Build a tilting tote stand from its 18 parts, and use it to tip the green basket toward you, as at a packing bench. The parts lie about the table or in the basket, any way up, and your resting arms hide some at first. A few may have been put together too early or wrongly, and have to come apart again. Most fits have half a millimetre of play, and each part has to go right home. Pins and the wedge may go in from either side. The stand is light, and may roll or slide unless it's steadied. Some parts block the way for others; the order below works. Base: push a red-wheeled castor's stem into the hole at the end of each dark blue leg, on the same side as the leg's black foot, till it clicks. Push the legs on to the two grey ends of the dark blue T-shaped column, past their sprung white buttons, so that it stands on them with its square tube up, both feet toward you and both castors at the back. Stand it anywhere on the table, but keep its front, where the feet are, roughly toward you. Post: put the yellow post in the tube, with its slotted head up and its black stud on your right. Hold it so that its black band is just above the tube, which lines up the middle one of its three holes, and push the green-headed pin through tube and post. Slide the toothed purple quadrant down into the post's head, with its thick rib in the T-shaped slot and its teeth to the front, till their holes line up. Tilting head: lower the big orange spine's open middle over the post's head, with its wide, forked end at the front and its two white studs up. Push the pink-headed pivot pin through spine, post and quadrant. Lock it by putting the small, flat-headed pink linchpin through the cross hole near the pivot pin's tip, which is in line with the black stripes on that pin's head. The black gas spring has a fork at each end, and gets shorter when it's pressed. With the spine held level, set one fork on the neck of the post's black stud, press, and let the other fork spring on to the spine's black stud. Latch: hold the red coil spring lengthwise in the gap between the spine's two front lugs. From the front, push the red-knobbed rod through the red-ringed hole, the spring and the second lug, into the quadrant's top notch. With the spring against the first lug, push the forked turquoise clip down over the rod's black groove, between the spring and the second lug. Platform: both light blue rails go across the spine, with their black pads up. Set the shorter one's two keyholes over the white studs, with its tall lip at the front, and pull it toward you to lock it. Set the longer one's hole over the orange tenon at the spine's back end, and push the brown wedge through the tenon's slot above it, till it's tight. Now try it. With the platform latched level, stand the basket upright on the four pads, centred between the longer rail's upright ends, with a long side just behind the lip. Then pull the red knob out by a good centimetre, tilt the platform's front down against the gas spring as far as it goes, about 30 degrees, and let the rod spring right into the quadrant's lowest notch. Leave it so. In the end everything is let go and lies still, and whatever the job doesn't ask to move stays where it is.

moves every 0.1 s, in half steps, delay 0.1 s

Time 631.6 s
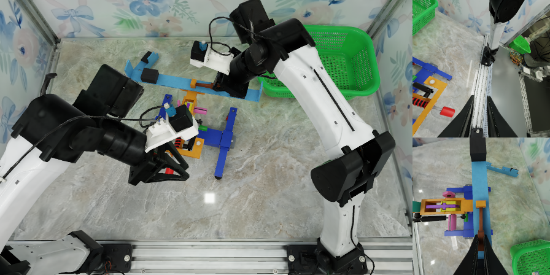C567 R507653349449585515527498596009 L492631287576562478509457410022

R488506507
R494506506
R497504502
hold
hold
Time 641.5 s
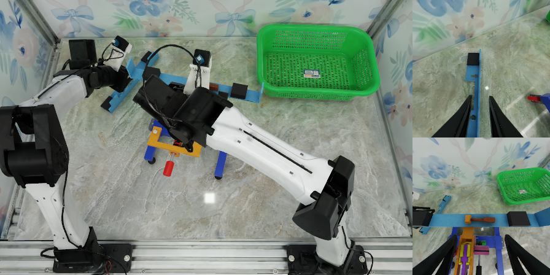C567 R499648343517563576597502476081 L440693389540569560583500444030

R499512513507504493500 L492534498495496503500
R499512513506504494500 L493524497
R500508507504502495500 L496510500
R500502504
L499496503
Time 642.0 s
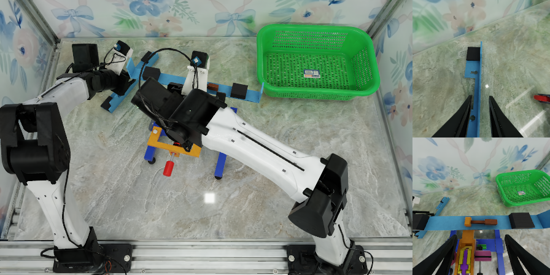C567 R499650344520560577597500475081 L439698389539571559583500445030

hold
hold
hold
R505506508488502503500
R508512516478502507500
R508514521473502510500
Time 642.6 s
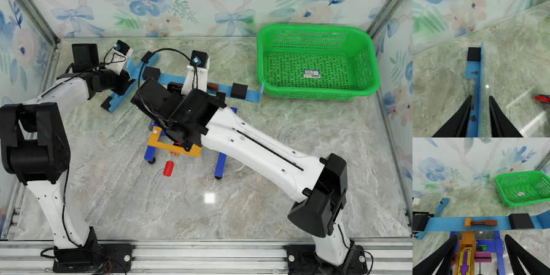C567 R499649345521560577597500474081 L439697389538571559584500445030

R513522518475502509500
R511524510480502506500
R505526504482500504500
R500522507487498506500
R501520509490498506500
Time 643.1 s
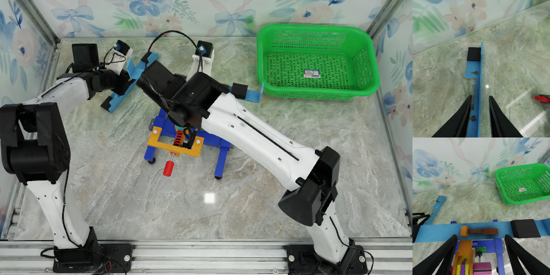C567 R501652349521567571596499472081 L439697389538571559584500445030

R501518509492498505500
R501516509493500504500
R499512506493498504500
R498510504495498503500
R497510502495498503500
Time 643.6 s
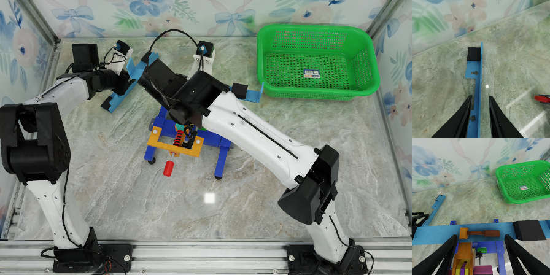C567 R501653350520568570596500472081 L439697389538571559584500445030

R498510501495498503500
R499512503494498501500
R499510503494498501500
R501506502
hold
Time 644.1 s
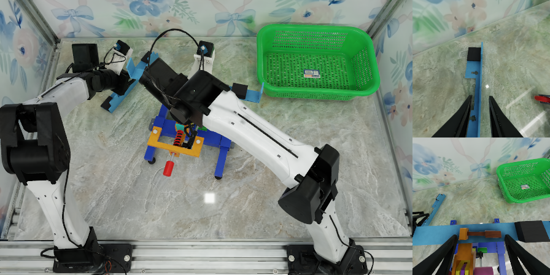C567 R501654350519570569596501472081 L439697389538571559584500445030

hold
hold
hold
hold
R498498501500500500495
R497498499500500500495
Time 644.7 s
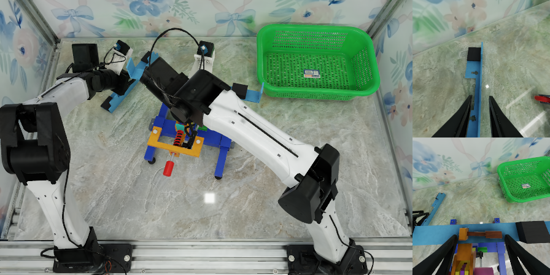C567 R501654350519570569596501473080 L439697389538571559584500445030

R496498500500500500494
R496496498500500500494
R496494498501500502494
R496496498501500502494
R496496500501500502494
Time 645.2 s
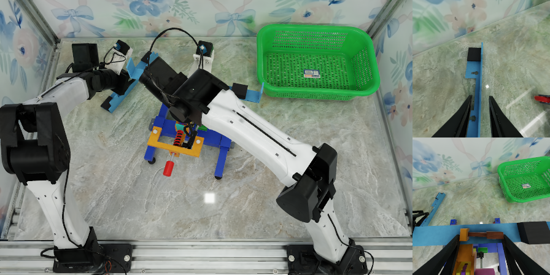C567 R500655350519570568596500473069 L439697389538571559584500445030

R494496501501500502494
R494496501501500502494
R494496501500502500494
R496496500500502500494
R496496500500502500495
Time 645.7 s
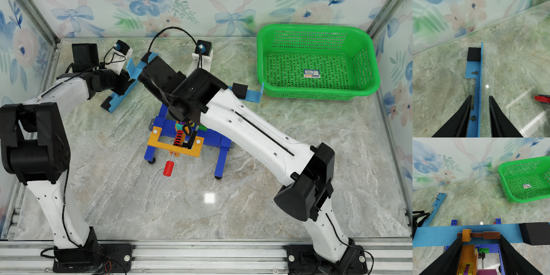C567 R499654351519570569596501473057 L439697389538571559584500445030

R500498496500500500494
R500498496500500500494
R500498496500500500495
R500498496
R501498497502500499507
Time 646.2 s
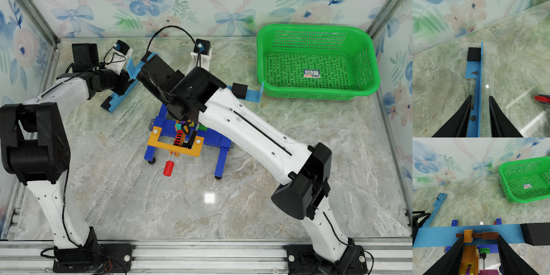C567 R499654351519571568596501473054 L439697389538571559584500445030

hold
hold
hold
hold
hold
hold
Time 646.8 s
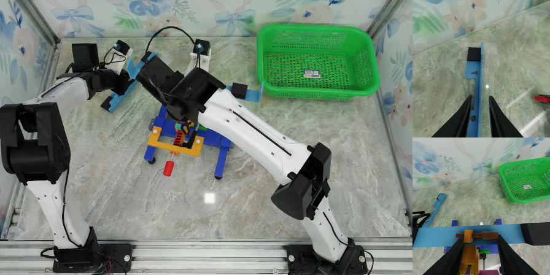C567 R499655351519570569596500473054 L439697389538571559584500445030

R502498496
R501498494
R500498496
hold
hold
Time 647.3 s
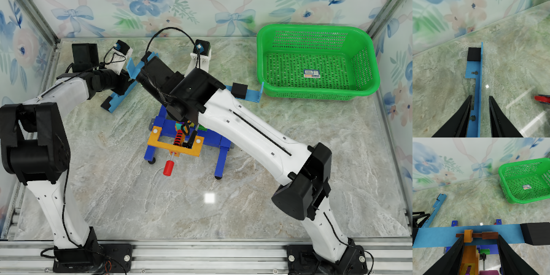C567 R499655351519569569596500473054 L439697389538571559584500445030

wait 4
R499498498498500501514
R499498498498500501512
R499496503499502503507
R499494510
R500498512
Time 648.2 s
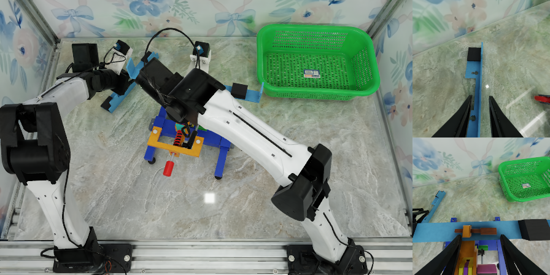C567 R499654349519571568596499473066 L439697389538571559584500445030

R502506511
R501508509
R498508508
R497508507
R499508506
R499502506
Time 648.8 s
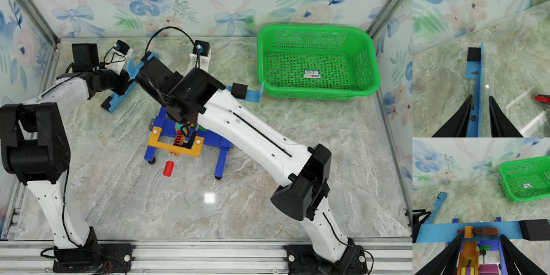C567 R498654350519571568596500473066 L439697389538571559584500445030

R501500502
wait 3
L496500500
L494498501
L494500501
hold
hold
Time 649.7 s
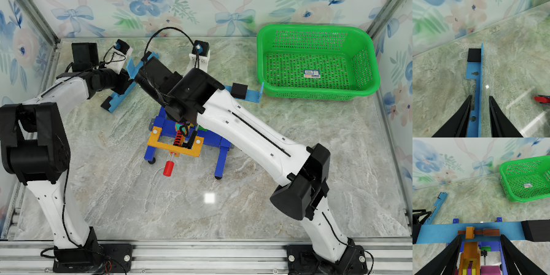C567 R498654350518571568596501473066 L439697389539571559584500445030

L497504499
L497504499
L497504499
L497504499
L497504499
L497504499
L499504498
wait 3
L509522506
L513536513
L516542518
L515538521
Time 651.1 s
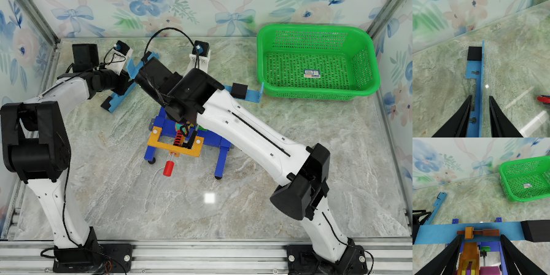C567 R498655350519571568596500473066 L439702390539572558584499445030

L515524524
L516512525
L515510524
L512506519
L511508517
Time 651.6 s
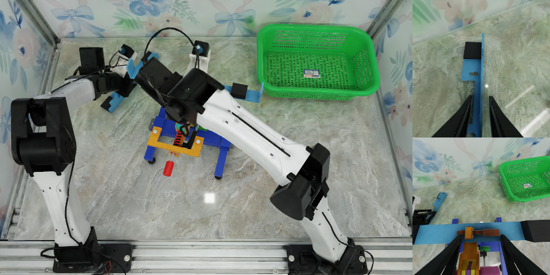C567 R498655350519571568596500473066 L440706392539572558583499444030

L511508517
L513510520
L513512520
L510510515
L506506510
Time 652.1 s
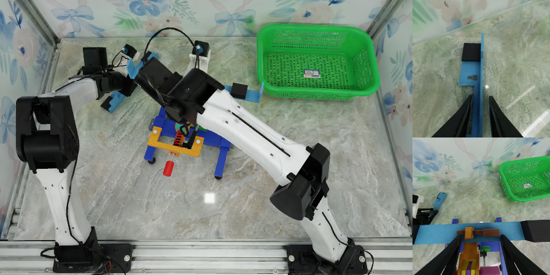C567 R498655350519571568596500473066 L442708394540571558583499444030

L504502510
L504502510
L503502508
L503502508
L504502507
L503502505
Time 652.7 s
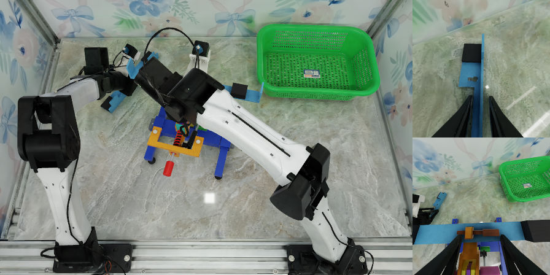C567 R498655350519571568596500473066 L442708395539571559583500445030

hold
hold
hold
hold
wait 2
L500500500497500499470
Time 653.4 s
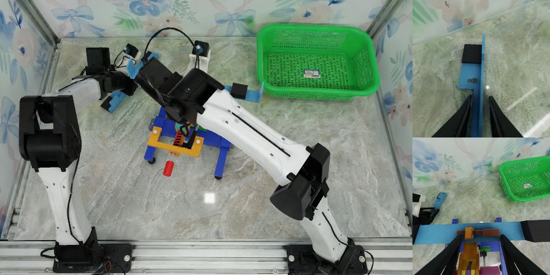C567 R498655350519571568596500473066 L442708395538571559584500446030

L500500500497500499470
L499500498497500499489
L500504493
L500502496
L500502496
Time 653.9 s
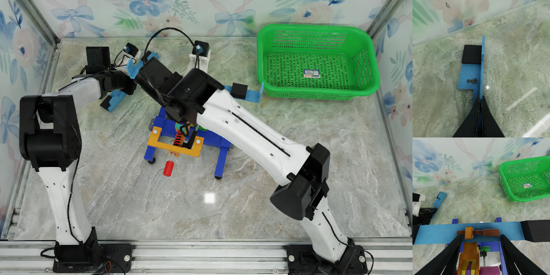C567 R498655350519571568596500473066 L442708396538571559584500446004

L500502496
L501502494
L502502496
L502502496
L500502496
L500502496
L500502496
L502502496
L501502497
L501502497
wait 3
R496476482 L500470496
R491452463503498501500 L501440494
R482430441506496506500 L498410489
R470430422510492508500 L494384490
R473442408512490511500 L494370494509500499498
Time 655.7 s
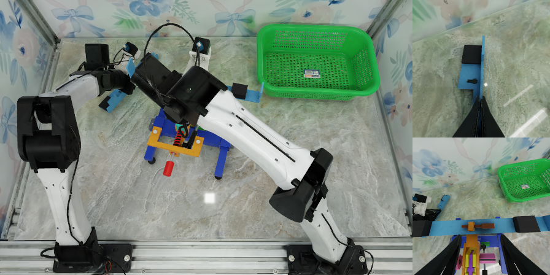C567 R497648346517570570596503473066 L443706393538575555584497446004

R480444408516490518500 L498362504516500499498
R489448418519492523500 L498370504517500501498
R488456427521492529500 L498378504516500499498
R488470427520492532500 L498380501516500499498
R489482426518490533500 L497380499516500499498
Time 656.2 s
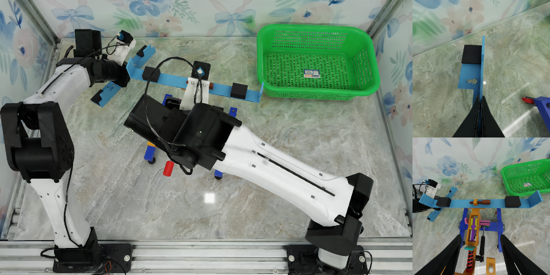C567 R496639326505565576598512482066 L442691390538576553584496446004

R494488426520490535500 L497376499516500499498
R500492429518490536500 L496374500519500500498
R504496431516490537500 L496374500519500500498
R507504436514490538500 L495378496516500499498
R511514439513490536500 L495378496516500499498
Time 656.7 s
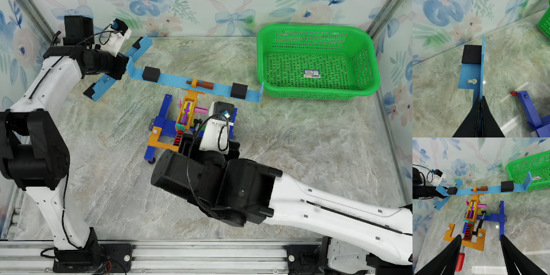C567 R501641308487558581595530494066 L442676387538576553584496446004

R515520441513492536500 L494378494516500499498
R514528447511492536500 L496380490516500499498
R514536451509492537500 L500380488516502499498
R512540455508492535500 L501380487516502499498
R500546455506490536500 L507382481516502499498
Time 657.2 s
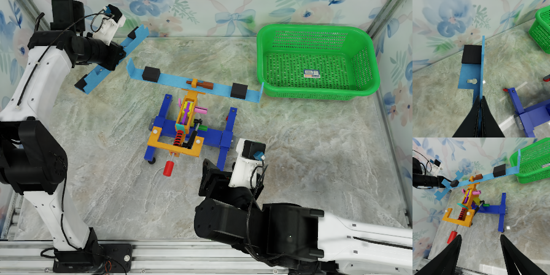C567 R509649297474551582590544501066 L442664385538576553584496446004

R487550456506490539500 L511384476516502499498
R480552456504490540500 L515388472516502499498
R462550458503488543500 L517392471519510500498
R447546460501486547500 L528398469521520503498
R441536466501488547500 L529408470521526503498
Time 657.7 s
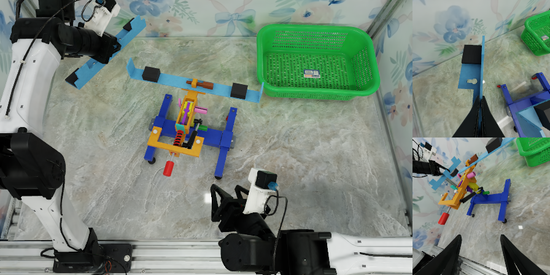C567 R511664287459544580581558509066 L443652381539576553583496445004

R450510480500492538500 L539410461525536506498
R460488489501496528500 L547410451526546507498
R471478495501498521500 L560410441529552508498
R480486494500498512500 L567408437532556506498
R484494493499498506500 L549424450528542504498
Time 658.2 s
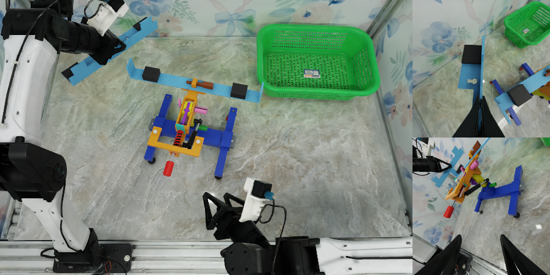C567 R506667285450536579570570512066 L450643373547575546569500428004

R487498494 L549426450530542503498
R488498496 L553426448530544503498
R491496496 L544432461529536501498
R493494497 L553426453531542500498
R493494497 L555424444532544499498
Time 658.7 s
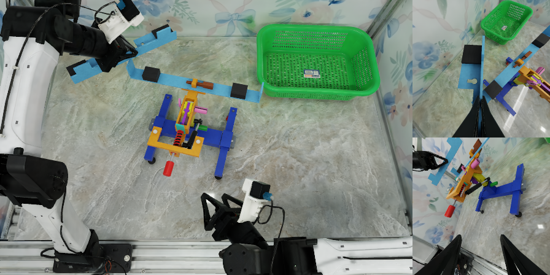C567 R504668284450536578569571512066 L460638363557574537549506413004

R494494499 L543430456531536500498
R497496499 L550428448531540497498
L553426446533544496498
L543434456530536495498
L550432448532540494498
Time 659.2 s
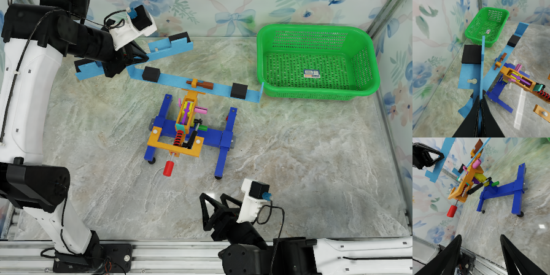C567 R504667284449536578569572512066 L469632354564571529528513405004

L553430441532542494498
L545434451530536495498
L550430445531540493498
L552434439532542492498
L542444450528534492498
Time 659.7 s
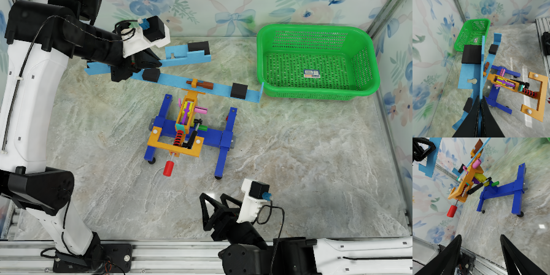C567 R504667284449536578569572512066 L477627347569569521509521403004

L545450444527538490498
L545448436530542488498
L546454426530546488498
L545462418529548486498
L533486413509536492498
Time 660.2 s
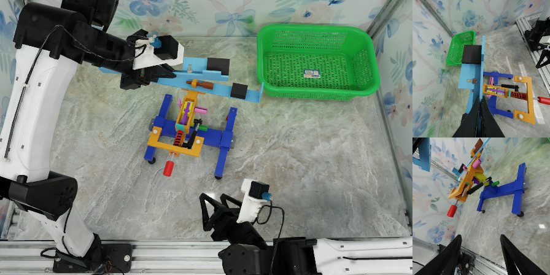C567 R504667284449536578569572512066 L487624335575566508485530406004

L525508416492522498498
L518506439490512499498
L509518443484508501498
L500528443482504502498
L498522452484502501498
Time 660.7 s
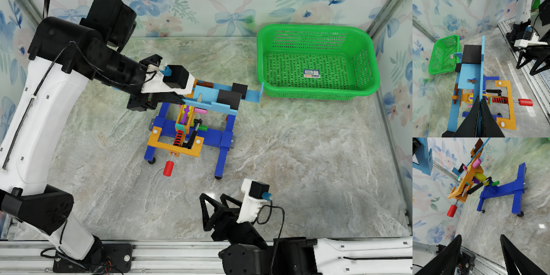C567 R504667284449536578569572512066 L489631322572569493475517405004

L500524451484500501498
L502524454487500501498
L501524457488500500498
L504520469493500497498
L503516482498500497498
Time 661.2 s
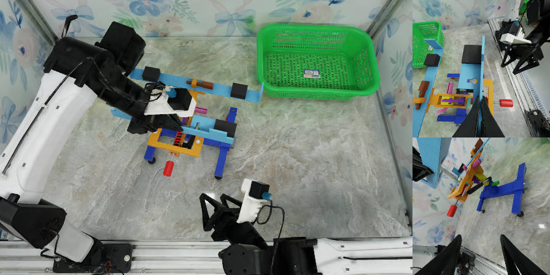C567 R504667284449536578569572512066 L488640313568571482474500403004

L504514488
L506508491504500495498
L507504493507500493498
L508500497509500492498
L506500499509500492498
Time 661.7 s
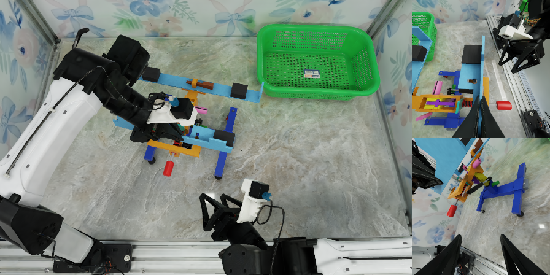C567 R504667284449536578569572512066 L488646311567572479475495403004

L507500500511500491498
L507500500511502491498
L507498500511502491498
L508490502511502491498
L507488503509502492498
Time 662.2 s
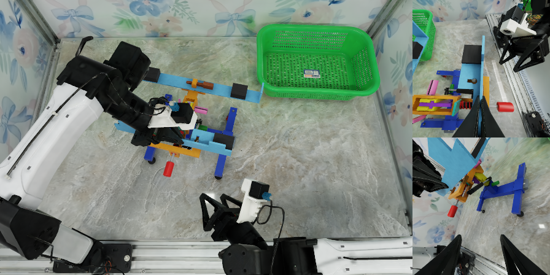C567 R504667284449536578569572512066 L488649310567571479475495403004

L507488503510502494498
L506488501510502494498
L506488501510502494498
L506488501507502493498
L504488500507502493498
L503490498506500494498
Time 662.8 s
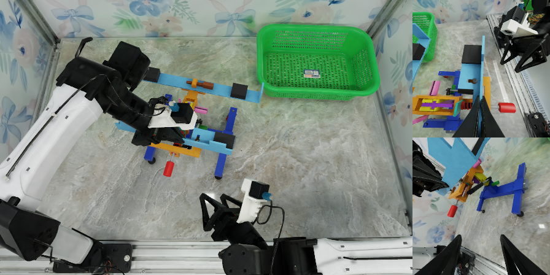C567 R504667284449536578569572512066 L488648311568571481475498403004

L503492498
L503494498
L504498500
hold
hold
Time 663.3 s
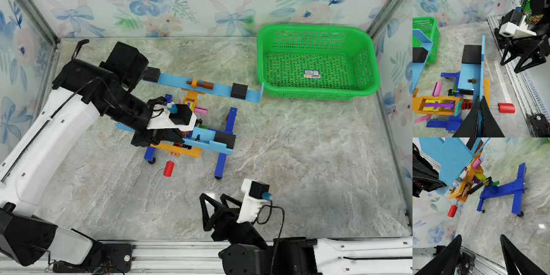C567 R504667284449536578569572512066 L488647310569570482474501403004

hold
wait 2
L500506500
L501512502
L501514502
L501512502
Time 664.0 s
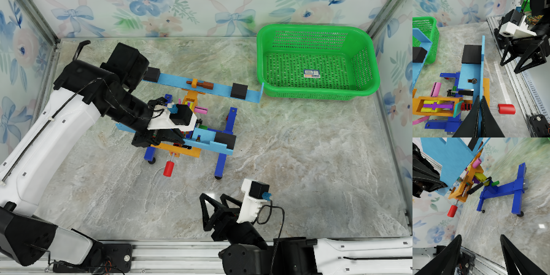C567 R504667284449536578569572512066 L488648310569570481474500403004

L501508502
L501506502
L501510502
L498512501
L498508501
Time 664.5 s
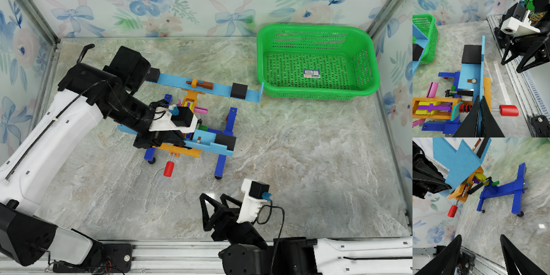C567 R504667284449536578569572512066 L488651310569570481475499403004

hold
hold
hold
L494508487496500505498
L490516473491498508498
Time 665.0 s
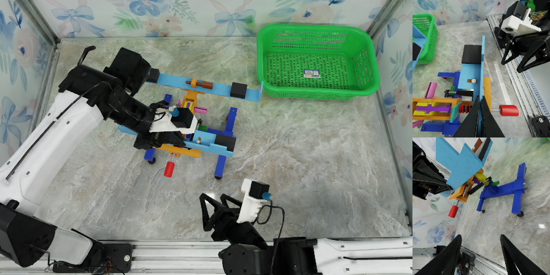C567 R504667284449536578569572512066 L488651310569570481474499403004

L490516473491498508498
L489512471491498508498
L488512465486498508498
L486512462485498510498
L486512462485498510498
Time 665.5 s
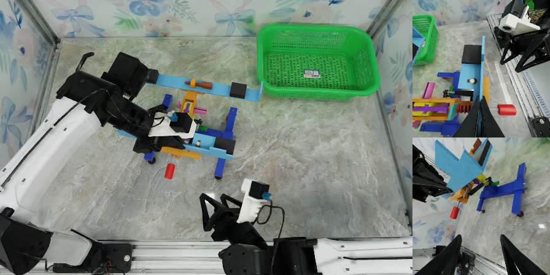C567 R504667284449536578569571512066 L488652308570570483475501403004

L488510465485498510498
L489510467483498511498
L489510479486498508498
L492508486491498508498
L492506491493498507498
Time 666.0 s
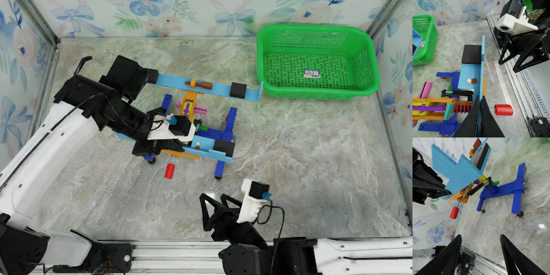C567 R504667284449536578569571512066 L488652307570570483475501403004

L495502496498498504498
L499496503503498501498
L498496501
hold
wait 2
L496500498
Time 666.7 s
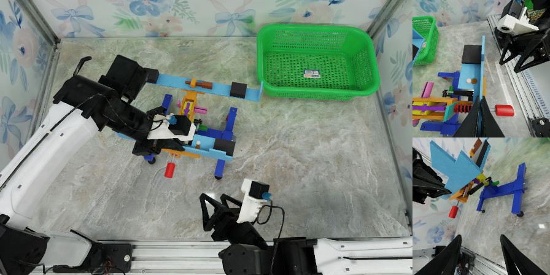C567 R504667284449536578569571512066 L488651307570569484476502403004

hold
L494508487492500505498
L492516476486500508498
L492516476486500508498
L493516474486500508498
L490514469482500509498
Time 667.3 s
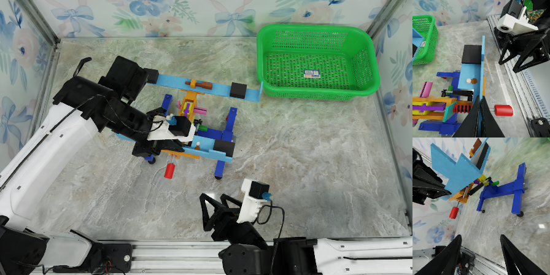C567 R504667284449536578569571512066 L488652307570570484476501403004

L490514469482500509498
L490512466482500509498
L490512466482500509498
L490512469482500509498
L491510475485500507498
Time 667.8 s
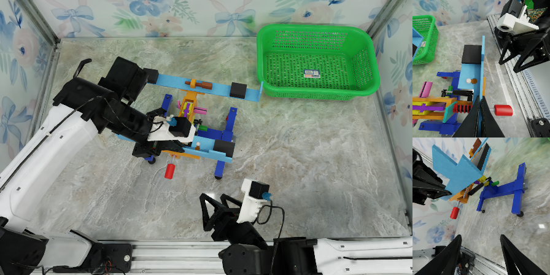C567 R504667284449536578569571512066 L488652307570570484476502403004

L493510481488498507498
L493508485492498505498
L496502493497500502498
L499498498500500500498
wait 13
L499498498500500500515
L499498498500500500515
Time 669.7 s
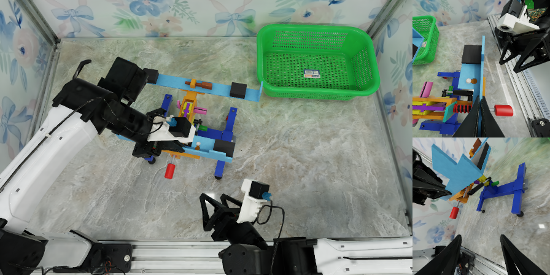C567 R504667284449536578569571512066 L488652307570570485476502403005

L499498498500500500511
L503498508
L504498510
L503498508
L503498508
L503498508
L503498508
L503498508
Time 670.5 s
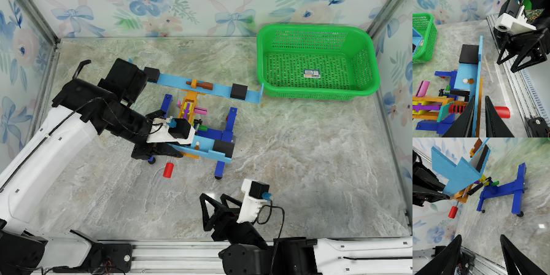C567 R504667284449536578569571512066 L487652306570570483476500403017

L501498506
L503498505
L502498503
hold
hold
R522508505492500503481 L489472509
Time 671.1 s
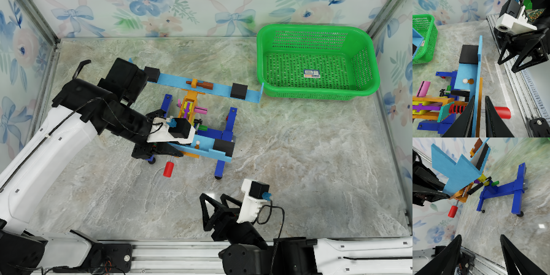C567 R504667284449536578569571512066 L488652306570570484476501403017

R544516510483500506481 L478446518
R540514508484498505490 L482452516
R545520507479498504481 L489484512486490511500
R545530505473494503481 L499516503469480522500
R556538510470494505471 L506522513464470529500
